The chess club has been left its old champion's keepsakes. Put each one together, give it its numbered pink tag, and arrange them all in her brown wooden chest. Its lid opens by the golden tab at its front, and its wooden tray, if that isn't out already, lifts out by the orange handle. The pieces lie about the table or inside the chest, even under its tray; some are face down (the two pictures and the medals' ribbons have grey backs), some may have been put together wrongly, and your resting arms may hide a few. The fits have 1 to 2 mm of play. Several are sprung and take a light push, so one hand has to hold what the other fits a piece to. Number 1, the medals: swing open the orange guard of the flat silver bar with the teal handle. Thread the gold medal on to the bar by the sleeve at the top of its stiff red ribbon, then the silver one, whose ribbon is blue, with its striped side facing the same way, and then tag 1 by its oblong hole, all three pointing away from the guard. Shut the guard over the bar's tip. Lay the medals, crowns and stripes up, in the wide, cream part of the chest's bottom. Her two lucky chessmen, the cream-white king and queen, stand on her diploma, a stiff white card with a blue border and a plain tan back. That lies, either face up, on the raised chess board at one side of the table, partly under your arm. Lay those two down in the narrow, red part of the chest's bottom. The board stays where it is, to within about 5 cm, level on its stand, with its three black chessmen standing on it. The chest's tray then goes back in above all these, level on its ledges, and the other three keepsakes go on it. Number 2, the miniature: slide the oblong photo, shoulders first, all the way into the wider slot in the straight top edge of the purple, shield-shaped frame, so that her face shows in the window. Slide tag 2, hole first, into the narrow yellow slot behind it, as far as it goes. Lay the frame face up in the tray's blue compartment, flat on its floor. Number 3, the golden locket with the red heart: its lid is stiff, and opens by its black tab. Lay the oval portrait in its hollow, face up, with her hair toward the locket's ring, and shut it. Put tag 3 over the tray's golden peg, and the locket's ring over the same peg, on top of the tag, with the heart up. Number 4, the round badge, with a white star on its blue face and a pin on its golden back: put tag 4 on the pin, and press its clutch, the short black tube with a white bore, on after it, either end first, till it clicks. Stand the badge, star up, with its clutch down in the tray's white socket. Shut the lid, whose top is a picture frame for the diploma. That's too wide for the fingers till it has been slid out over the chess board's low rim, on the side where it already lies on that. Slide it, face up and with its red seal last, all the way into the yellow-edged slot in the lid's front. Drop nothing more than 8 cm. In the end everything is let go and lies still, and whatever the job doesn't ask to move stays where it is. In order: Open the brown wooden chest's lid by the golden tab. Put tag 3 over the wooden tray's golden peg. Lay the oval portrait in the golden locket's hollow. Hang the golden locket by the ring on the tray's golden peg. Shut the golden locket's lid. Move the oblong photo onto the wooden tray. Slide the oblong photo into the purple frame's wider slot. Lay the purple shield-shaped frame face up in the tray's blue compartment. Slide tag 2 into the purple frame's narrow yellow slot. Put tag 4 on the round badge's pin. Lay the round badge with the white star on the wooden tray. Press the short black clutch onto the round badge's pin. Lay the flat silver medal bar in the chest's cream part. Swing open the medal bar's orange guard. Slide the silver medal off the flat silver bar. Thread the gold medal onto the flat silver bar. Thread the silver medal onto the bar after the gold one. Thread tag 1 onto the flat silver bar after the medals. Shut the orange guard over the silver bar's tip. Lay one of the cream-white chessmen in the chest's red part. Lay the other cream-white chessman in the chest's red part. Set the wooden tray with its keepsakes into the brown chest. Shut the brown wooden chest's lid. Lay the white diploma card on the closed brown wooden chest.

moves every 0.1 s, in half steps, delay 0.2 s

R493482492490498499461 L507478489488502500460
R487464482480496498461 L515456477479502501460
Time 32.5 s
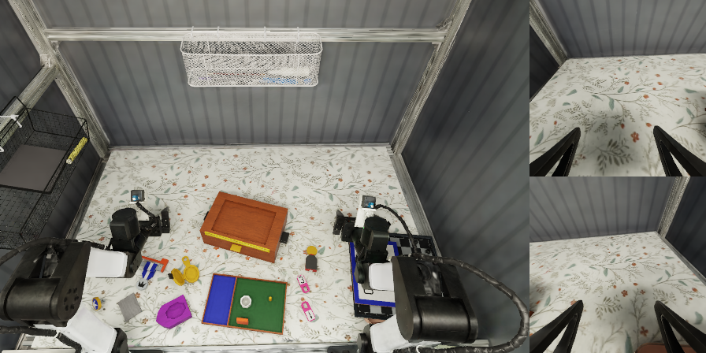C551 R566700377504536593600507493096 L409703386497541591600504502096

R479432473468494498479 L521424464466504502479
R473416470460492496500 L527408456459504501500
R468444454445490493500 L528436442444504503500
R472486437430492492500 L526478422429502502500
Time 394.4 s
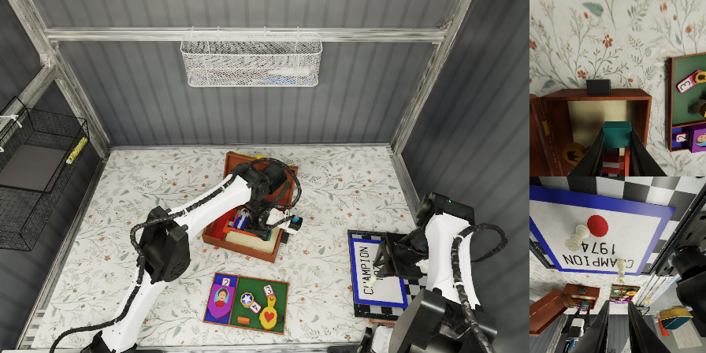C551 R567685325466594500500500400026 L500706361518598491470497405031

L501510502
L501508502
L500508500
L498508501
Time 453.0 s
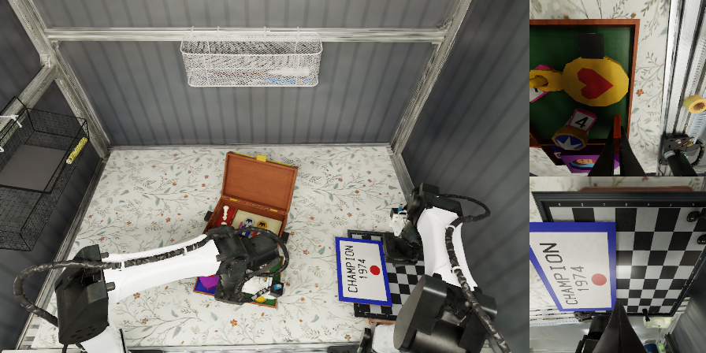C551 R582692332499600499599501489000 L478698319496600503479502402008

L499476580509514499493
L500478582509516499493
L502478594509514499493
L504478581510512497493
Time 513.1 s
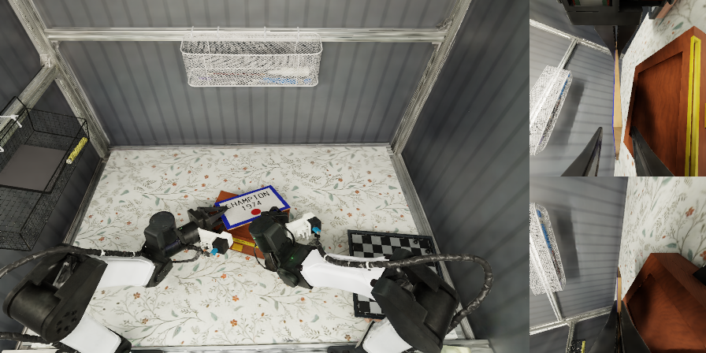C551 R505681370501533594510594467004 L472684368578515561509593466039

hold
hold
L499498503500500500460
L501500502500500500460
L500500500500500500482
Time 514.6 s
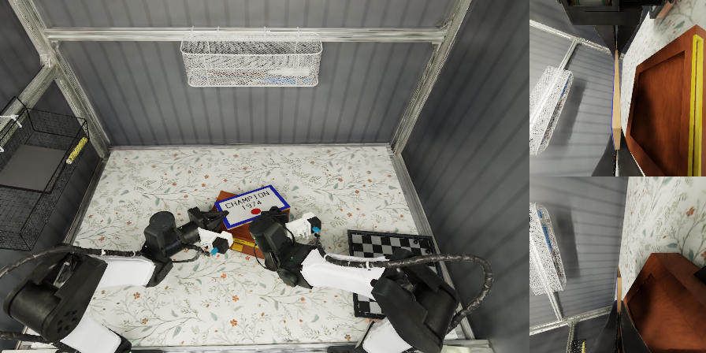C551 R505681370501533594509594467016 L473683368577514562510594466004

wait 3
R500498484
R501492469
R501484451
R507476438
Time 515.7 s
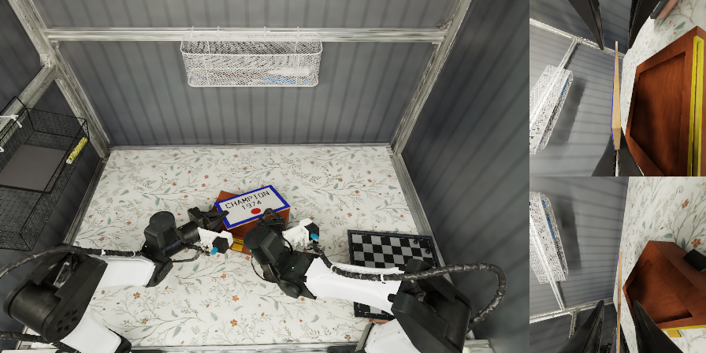C551 R501677360495536593514593465040 L473683368577514562510593466004

R478462455470480464500
R480476451467478459500
R481492448465476456500 L494498471503508505497
R479504449463474452500 L489496442505514509497
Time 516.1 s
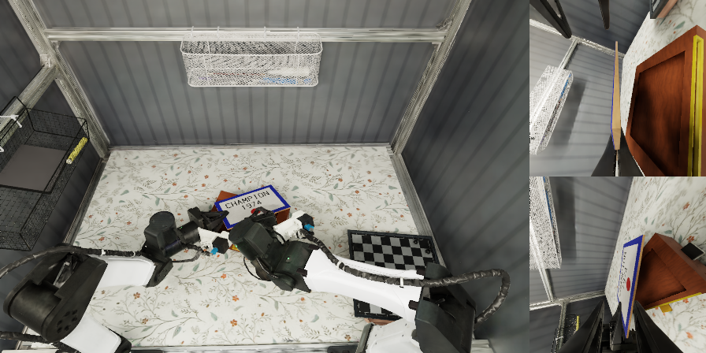C551 R495666355491546588529586458040 L473683368577514562510594466004

R493518460470480462500 L490498441502514508497
R496520463472484465500 L488508426501518509497
R499518463476484468500 L488522417498522513497
R489510465477482469500 L484532398496526516497
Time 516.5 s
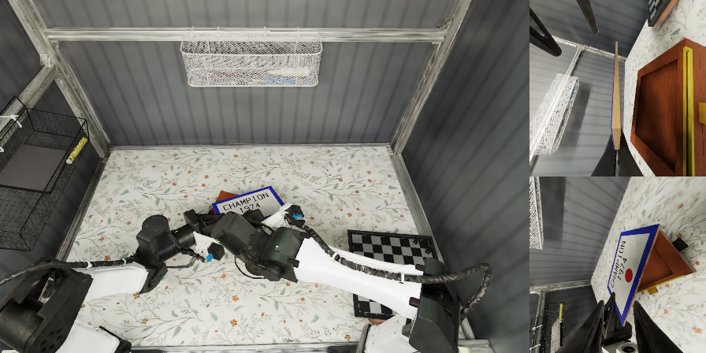C551 R491665350490559580546574451040 L471678362580511559507596473004

R493506472481486476500 L489528418494522513497
R495510473481486476500 L487532419495524512497
R492514470480486475500 L482546415495526515497
R485514467478482471500 L476550400496532516497
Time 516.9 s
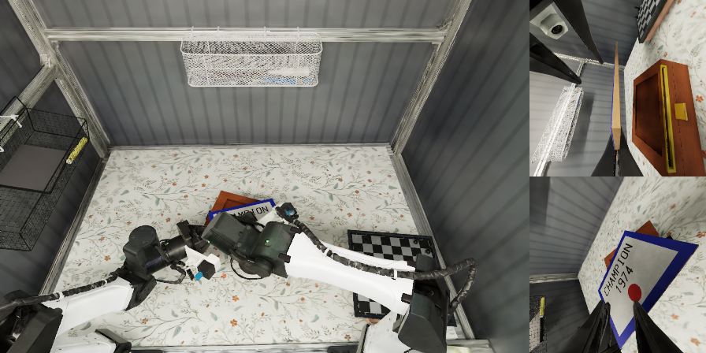C551 R488665347490567574557565449040 L469676350585511552501597478004

R491512473484486477500 L485540423495526512497
R491518468481484472500 L481552425499534510497
R486524462476480468500 L473572423500542512497
R475532457471476463500 L463592434504548507497
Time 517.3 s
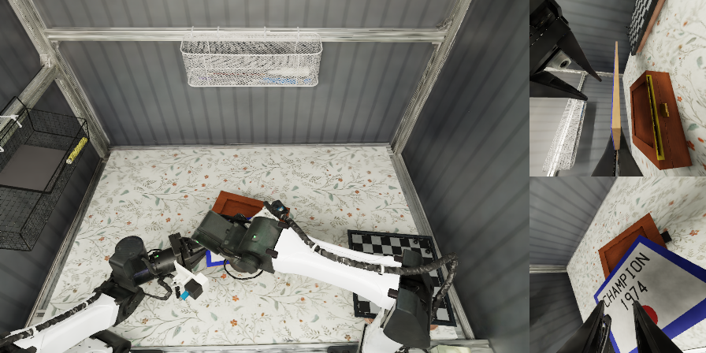C551 R484667344491573567566555449040 L466677339590511543495599485004

R475544450469472460500 L467592448510556501497
R484552449468474458500 L473592470515558494497
R488552452469474460500 L475580482524556486497
R494542459473480467500 L482542485534548482497
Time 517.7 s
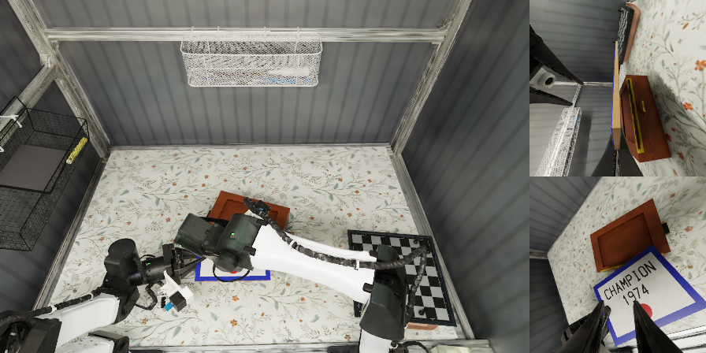C551 R477672338495582557579538452040 L458693337595516527488598484004

R495542461476480468500 L491520473521536488497
R495540461476482468500 L498506462508526493497
R494540462477482469500 L503504461497518495497
R503530470483488475500 L501506469491512496497
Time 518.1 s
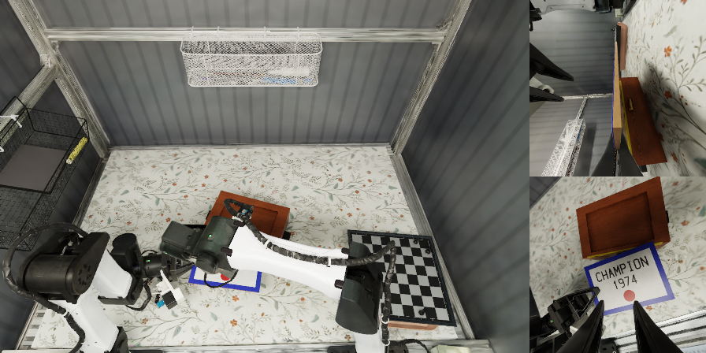C551 R473678334500589546588522458040 L456698339599507513493600504004

R510526473485490479500 L501508474486508496497
R510520478488490479500 L501514474480508498497
R506518478489490481500 L499516479481506500497
R504522479489492481500 L500514484483504499497
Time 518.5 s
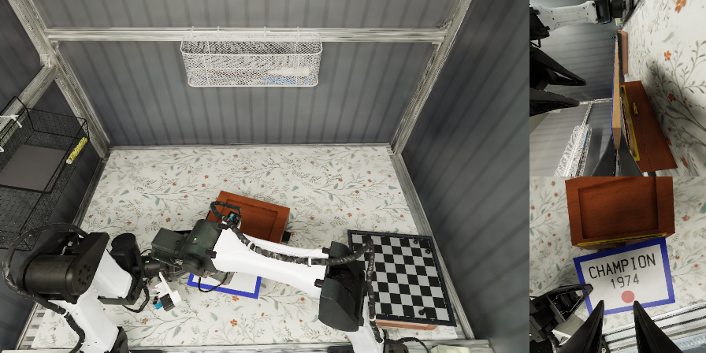C551 R471683331504591540592512462040 L456697337599505509494600507004

R508522479489492481500 L499510491488502500497
R509518481490494483500 L500504496
R509518481490494483500
R509516481491494485500
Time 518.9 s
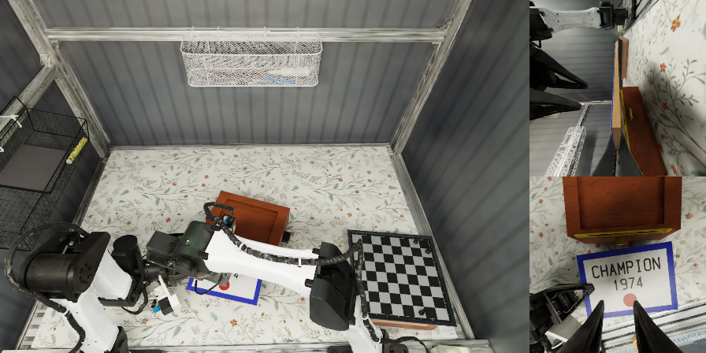C551 R469686330507593537594507466040 L456699335600505507495600499004

R510512482494496485500 L499496503
R515508486495498487500 L499496503
R514504489496500489500 L499496503
R515502491496500489500
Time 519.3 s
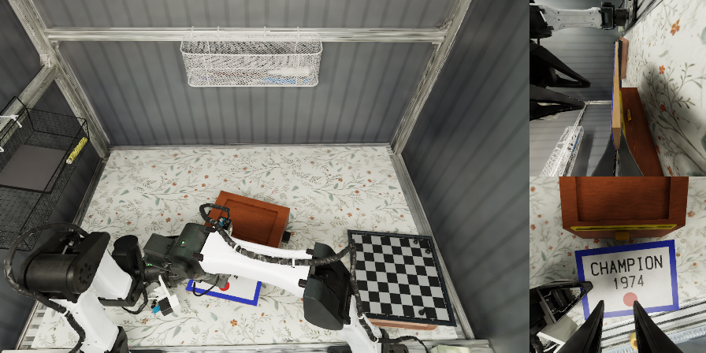C551 R468687328508593535595504468040 L456699335600505507495600498004

R515502491496500489500
R514504492497500490500
R512504493499500494500
R507502496
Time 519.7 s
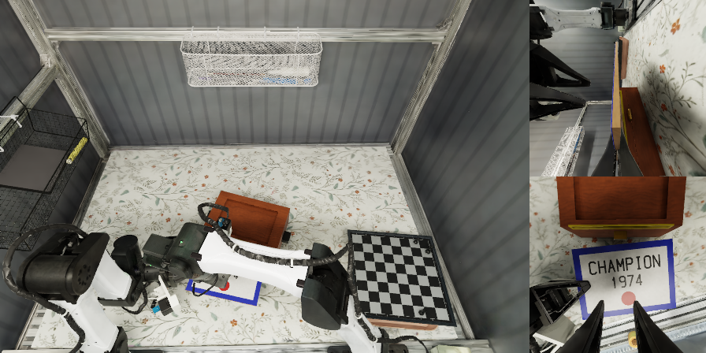C551 R469687328511594533595500468040 L456698335600505507495600499004

R503502498
hold
hold
hold
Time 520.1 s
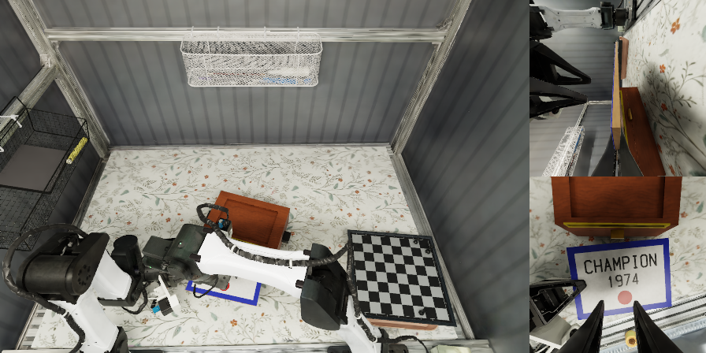C551 R470687327512594533595499469040 L456698335600505507495600499004

L499506510502500499508
L496512516502502496500
L497516518
L498514515
R498496501 L500506512502504496500
R498496501 L500504512502504496500
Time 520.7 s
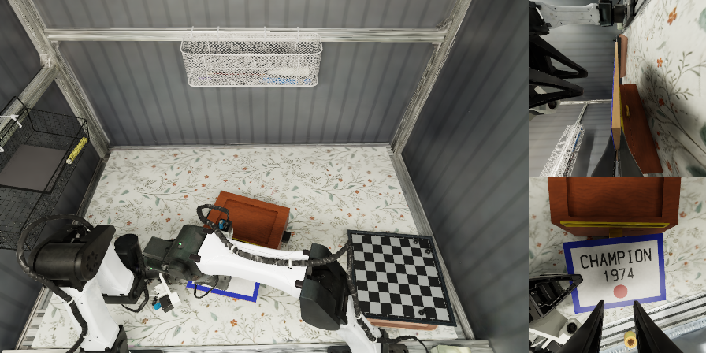C551 R470688327513594533595498469040 L456701338600505507495600500004

R498496501 L500508507
R498496501 L501504506
L503502510
L504502507
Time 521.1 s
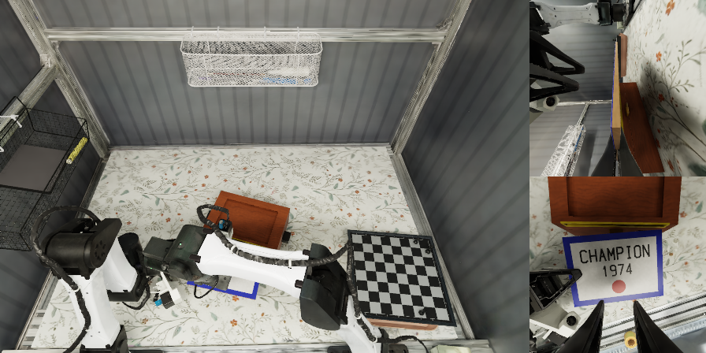C551 R470688327513594533595498469040 L456701340600503506497600503004

L504506502495502499500
L502508496493502500500
L502508496493502500500
L501508495493500500500
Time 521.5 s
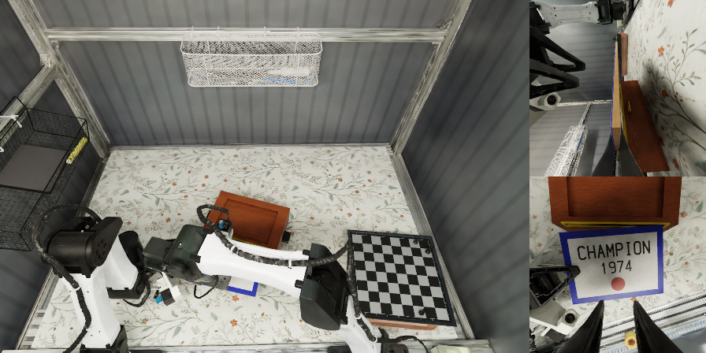C551 R470688327513594533595498468040 L456701341600503506497600504004

L501508495493500500500
L502508496493500500500
L502504496
L501502497
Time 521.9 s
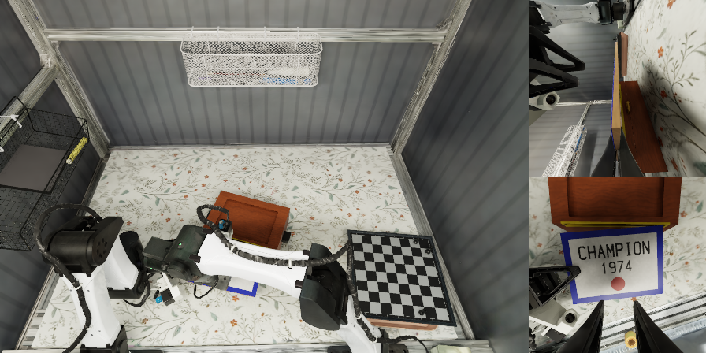C551 R470688327513594533595498468040 L456701341600503506497600502004

hold
hold
hold
hold
